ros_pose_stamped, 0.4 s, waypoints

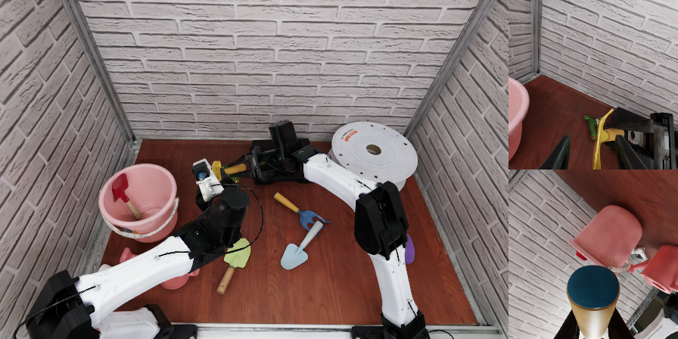R 415 122 215, -2 93 -36, -74 -26 -63, 22. L 328 163 294, 96 24 -15, 28 -91 31, 41. Camera -124 69 885, 63 -1 -78, 0 -100 2
right_pose: {position: {x: 0.4146, y: 0.1216, z: 0.2145}, orientation: {x: -0.757, y: 0.327, z: 0.234, w: 0.515}}
right_gripper: {position: 0.0220}
left_pose: {position: {x: 0.3280, y: 0.1627, z: 0.2937}, orientation: {x: 0.729, y: 0.215, z: 0.650, w: 0.024}}
left_gripper: {position: 0.0409}

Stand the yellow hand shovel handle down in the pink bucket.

right_pose: {position: {x: 0.4147, y: 0.1213, z: 0.2142}, orientation: {x: -0.757, y: 0.327, z: 0.233, w: 0.515}}
right_gripper: {position: 0.0000}
left_pose: {position: {x: 0.3360, y: 0.1570, z: 0.2946}, orientation: {x: 0.729, y: 0.201, z: 0.652, w: 0.050}}
left_gripper: {position: 0.0000}
